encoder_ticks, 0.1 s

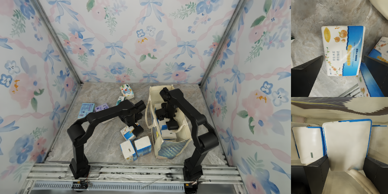R joints 22 99 84 -80 -3 -77, 269 -190 142, -9 1 -100, 98 16 -9, 51. L joints -47 111 88 -67 0 -1, 244 45 88, 0 1 -100, -73 -69 0, 86. Camera -126 -51 867, 63 1 -77, 3 -100 1
2302,3175,3008,1136,2018,1172,51,1511,3305,3044,1281,2047,2041,86

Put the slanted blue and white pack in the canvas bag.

2302,3175,3008,1136,2018,1172,11,1510,3313,3016,1316,2046,2038,86
